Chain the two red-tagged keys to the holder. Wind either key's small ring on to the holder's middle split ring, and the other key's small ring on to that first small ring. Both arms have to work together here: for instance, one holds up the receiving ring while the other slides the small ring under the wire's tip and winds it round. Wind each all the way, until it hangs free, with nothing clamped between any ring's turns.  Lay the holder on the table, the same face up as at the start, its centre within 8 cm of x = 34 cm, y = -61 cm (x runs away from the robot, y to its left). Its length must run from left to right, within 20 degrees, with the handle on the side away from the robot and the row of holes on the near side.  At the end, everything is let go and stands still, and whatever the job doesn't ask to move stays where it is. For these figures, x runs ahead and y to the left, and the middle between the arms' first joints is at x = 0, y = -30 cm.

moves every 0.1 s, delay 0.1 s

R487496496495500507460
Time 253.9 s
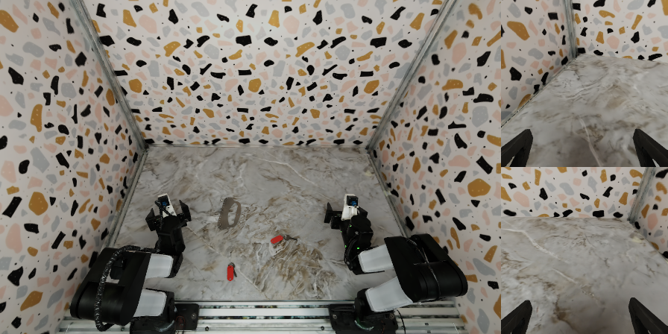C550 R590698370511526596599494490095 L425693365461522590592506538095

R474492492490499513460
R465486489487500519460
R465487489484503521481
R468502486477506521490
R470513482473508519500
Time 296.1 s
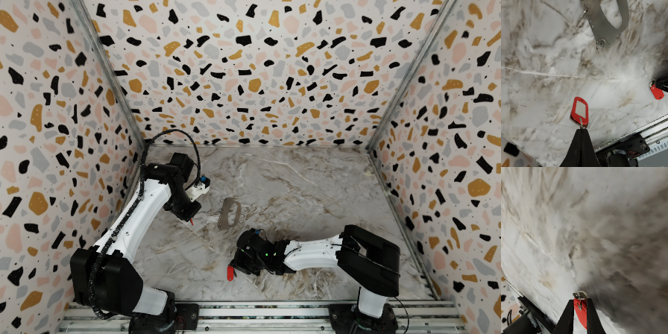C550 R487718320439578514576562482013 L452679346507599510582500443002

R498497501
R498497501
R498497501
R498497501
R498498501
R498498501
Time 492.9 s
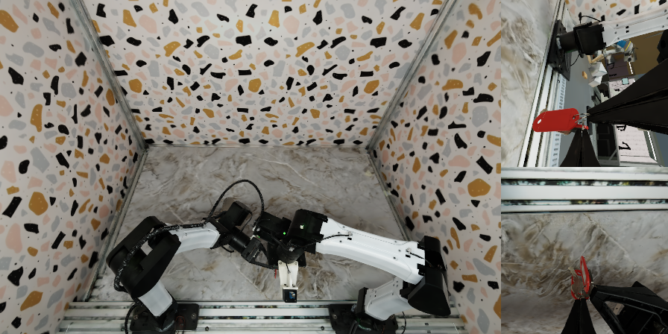C550 R523685308489599500401489501002 L520688308581517444499405470001

R497497496494505502500 L497510500499500505500
R498497496496503501500 L498510500499499505499
R498497496497503501500 L498510500499498505500
R498497497498502501500 L499510501499498506500
R499497497498502501500 L499510501499498506499
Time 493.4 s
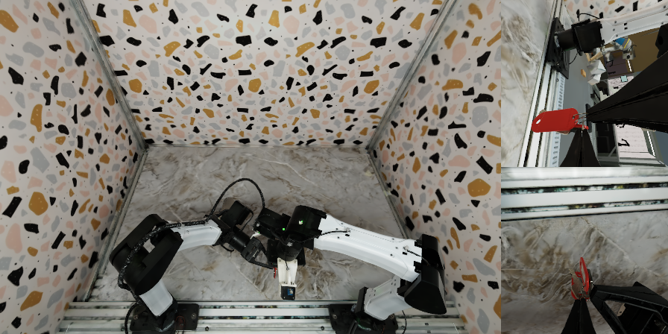C550 R523685308488599496401488505002 L519687308580516442498405470001

R499497497 L499510501499498506499
R499498498 L499511501500498506500
R499498498 L499511502500498506499
L500512502500497506499
L500512503500497507499
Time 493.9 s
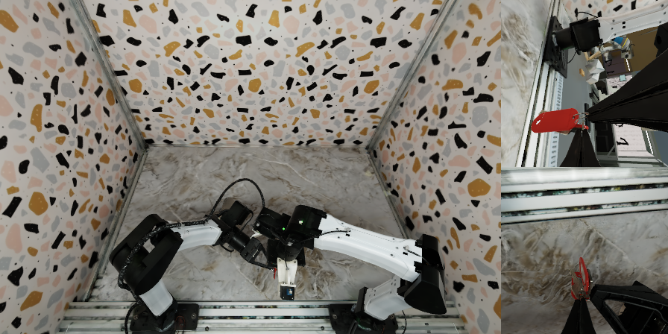C550 R522684308488599495401488507002 L519687307580515441497404471001

L500512503500497507499
L500512503500497507499
L500512503504496506499
L500512504508495505500
L499512504512495504499
L499512505515494504500
L500513505517493504500
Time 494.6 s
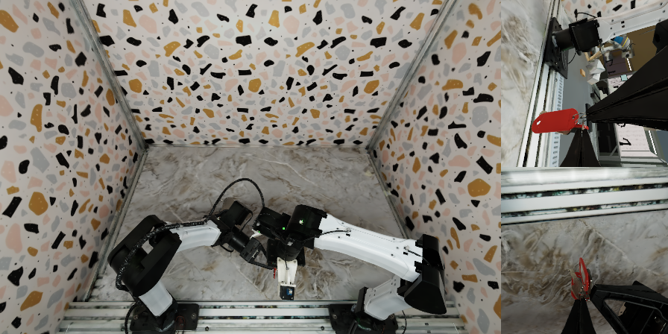C550 R522684308487599495401488507002 L519687307580517443496406467001

L500513506519493503499
L501513506515494503499
R502501499 L501513506511495504500
R502501499 L501513506508495505500
R502501499 L501513506507495505499
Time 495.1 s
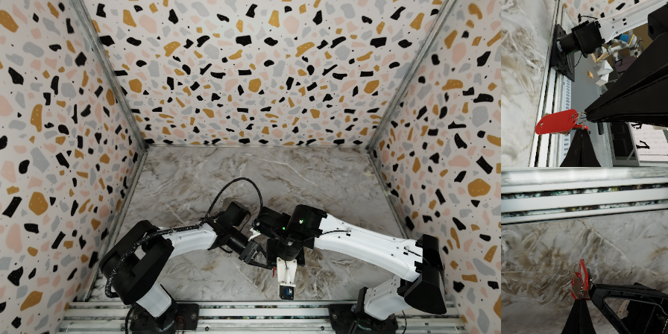C550 R522684308487599495401487507002 L519687307582521446495410457001

L501510504506496504500
L501510504506496504500
L501510504506496504500
L501510504505496504499
L500509504505496504500
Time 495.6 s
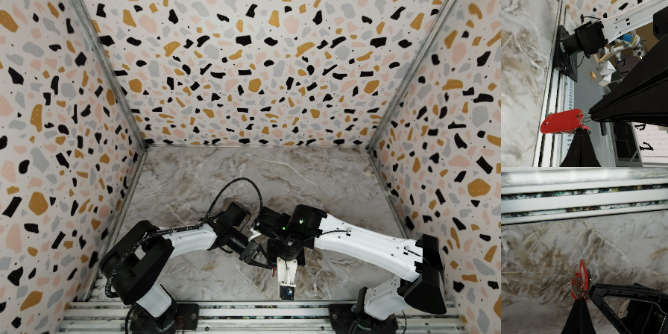C550 R522684307487599495401487507002 L519688308582522447495411455001

L500509504504496504499
L500509503504496505500
L500509503504496504500
L500509503504496505500
R500501500499501500500 L500508504507494501500
R500501500498503500500 L500507505510491498500
R500501500497504500500 L501506505513488496499
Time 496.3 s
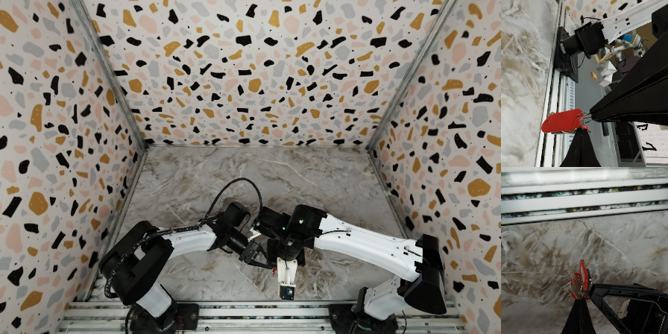C550 R522684307487599494401487507002 L519688308583522449494412453001

R502501501497505499500 L502505507513486495500
R503501502497507499500 L504504509512486493500
R504502504497508498500 L505503511511485492500
R504502504496509498500 L505502511511485491500
R503502502495509499500 L505501512510485490500
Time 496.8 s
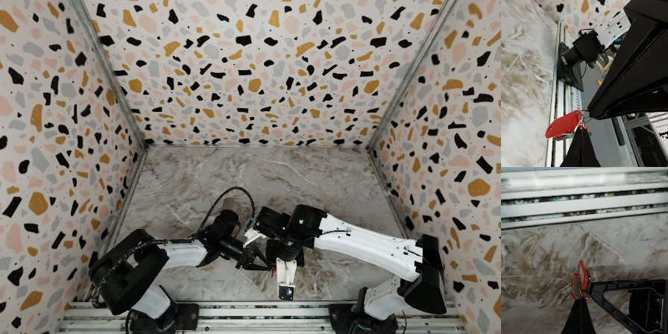C550 R521684307485599492401486508002 L518688307589517459487421440001

R503502502494509499500 L505500512513487490500
R503502501492509499500 L505500511515490491500
R502502500491508499500 L504500508516492492500
R501502500491507500500 L503500506517495492500
R500502499490506500500 L503500505519496490500
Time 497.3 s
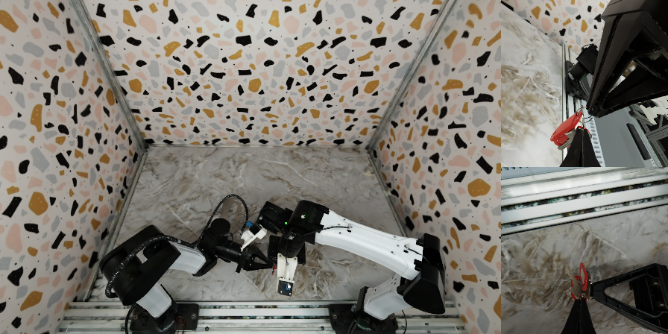C550 R522683308483598488403486517002 L519688309595510469483435426001

R499502499490506500500 L502499504520497489500
R499503499492505499500 L502499503515497492500
R498503498493504499500 L501499502510497495500
R498502498494504499500 L501498502506497498500
R499502499495503498500 L502499503504497499500
